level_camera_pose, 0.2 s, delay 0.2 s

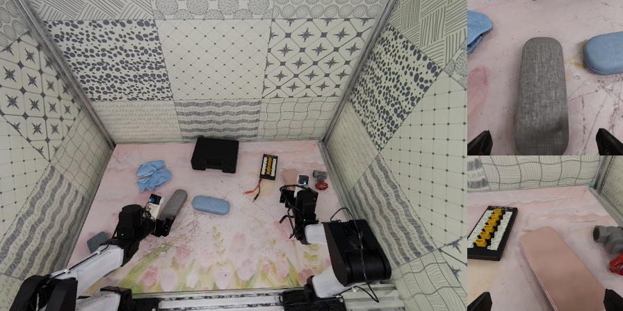R 269 805 479, 13 39 91, 99 -3 -13, 92. L -272 828 374, 28 63 73, 93 0 -36, 87. Camera 898, 1 77 63, 100 -1 0
R567701370513539591599497487092 L432707343528563573593500464087

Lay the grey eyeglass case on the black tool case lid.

L433710347528563573593499464086
